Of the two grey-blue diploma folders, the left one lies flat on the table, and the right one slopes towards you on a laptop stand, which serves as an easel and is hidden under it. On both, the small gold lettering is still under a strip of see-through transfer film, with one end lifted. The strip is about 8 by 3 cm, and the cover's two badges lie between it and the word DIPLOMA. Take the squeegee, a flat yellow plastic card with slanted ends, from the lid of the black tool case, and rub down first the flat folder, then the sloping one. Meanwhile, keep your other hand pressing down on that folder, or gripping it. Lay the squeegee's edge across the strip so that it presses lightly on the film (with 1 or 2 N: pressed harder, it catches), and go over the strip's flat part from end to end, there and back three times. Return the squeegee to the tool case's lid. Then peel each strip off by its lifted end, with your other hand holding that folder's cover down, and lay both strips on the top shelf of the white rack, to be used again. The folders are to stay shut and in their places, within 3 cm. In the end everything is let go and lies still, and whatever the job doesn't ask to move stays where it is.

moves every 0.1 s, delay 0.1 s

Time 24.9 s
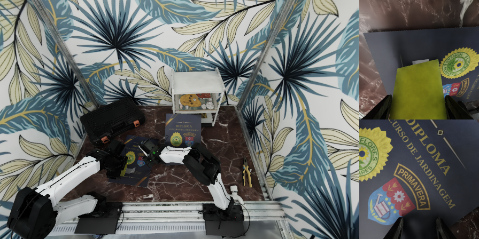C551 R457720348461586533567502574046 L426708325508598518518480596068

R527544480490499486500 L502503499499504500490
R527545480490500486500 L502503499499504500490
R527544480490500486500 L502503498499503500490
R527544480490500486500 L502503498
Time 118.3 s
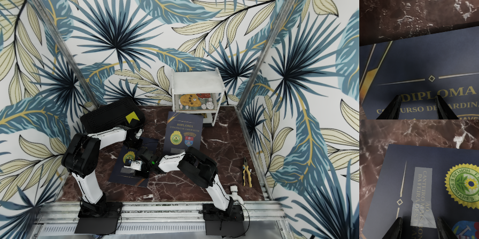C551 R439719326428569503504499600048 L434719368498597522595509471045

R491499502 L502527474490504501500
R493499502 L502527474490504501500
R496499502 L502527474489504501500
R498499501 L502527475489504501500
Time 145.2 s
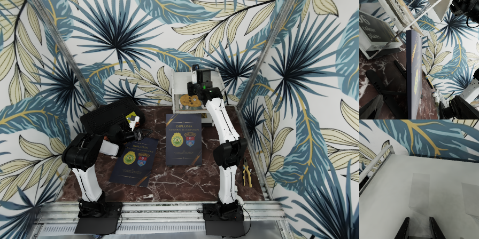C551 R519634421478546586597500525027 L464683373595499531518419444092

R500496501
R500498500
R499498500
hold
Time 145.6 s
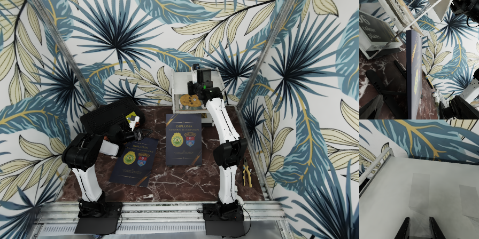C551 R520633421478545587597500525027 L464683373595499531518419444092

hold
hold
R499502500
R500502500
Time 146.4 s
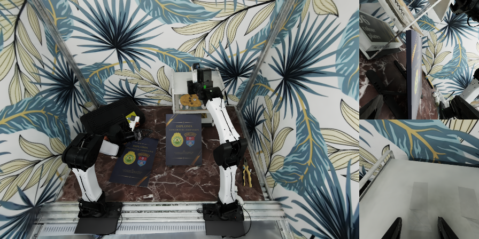C551 R520632421478544587597500525050 L464683373595499531518420443092

R500503499
hold
R501492496
R501490494
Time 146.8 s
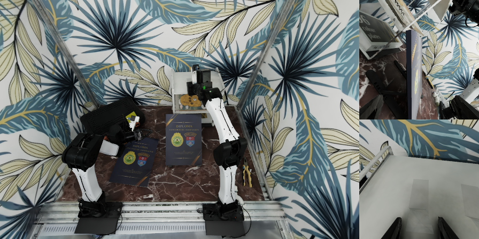C551 R519635422478545586597500525050 L464683373595499531518420443092

R503485489
R504479484
R507471470501500500507
R510464459501500501507
R515466444501500501524
R517474436501500501521
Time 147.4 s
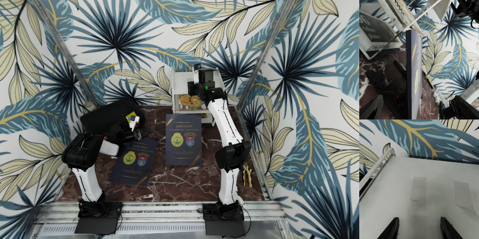C551 R521629415478545587597499524061 L464683373595499531518420443092

R515485440500500500524
R512488451501500501514
R507491468502500501512
R504496478501500501505
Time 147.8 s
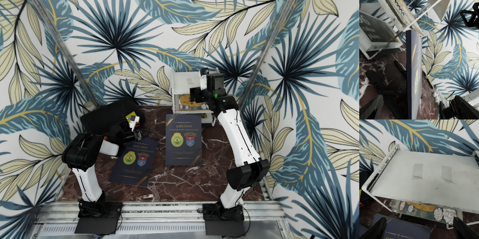C551 R527624396479545587597499524090 L464683373595499531518420443092

R501497489
R499496494
R499495496
R499495496
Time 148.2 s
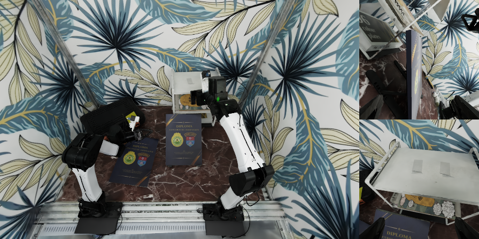C551 R528624393479545587597499524094 L464683373595499531518420443092

R499495496
R499495496
R499495496
R499496496
R499498497
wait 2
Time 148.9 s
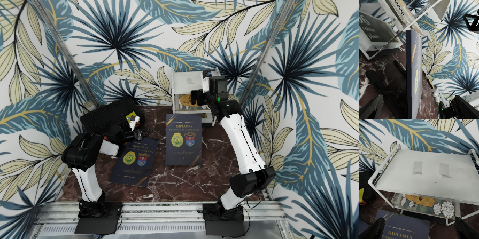C551 R528623392478544587597500524094 L464683373595499531518420443092

hold
hold
hold
hold
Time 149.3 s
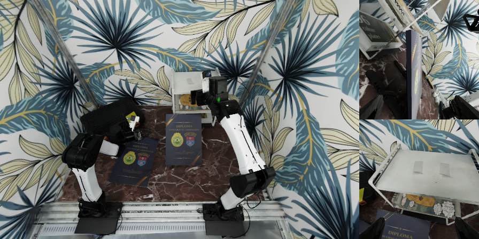C551 R528623392478544587597500524094 L464683373595499531518420443092

hold
hold
hold
hold
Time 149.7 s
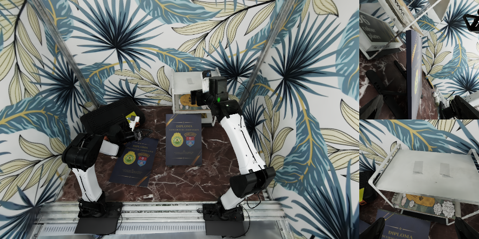C551 R528623392478544587597500524094 L464683373595499531518420443092

hold
hold
hold
hold
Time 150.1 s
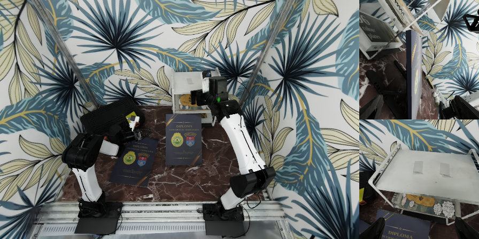C551 R528623392478544587597500524094 L464683373595499531518420443092

done
